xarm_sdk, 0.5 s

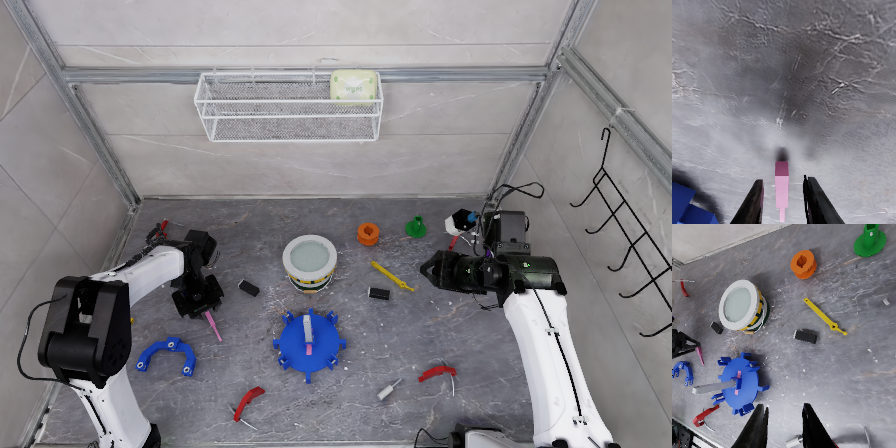R 298 -250 252, 53 42 -73, 9 -89 -45, 25. L 335 258 28, 1 1 -100, 54 -84 0, 27. Camera -120 -51 885, 65 -1 -76, -2 -100 0
right.set_servo_cartesian([297.7, -250.0, 251.8, -148.7, -30.7, -11.3])
right.set_gripper_position(238)
left.set_servo_cartesian([335.0, 257.9, 27.6, 180.0, -0.7, 32.4])
left.set_gripper_position(257)

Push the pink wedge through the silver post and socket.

right.set_gripper_position(244)
left.set_servo_cartesian([330.3, 258.5, 10.3, 180.2, -0.3, 32.8])
left.set_gripper_position(248)
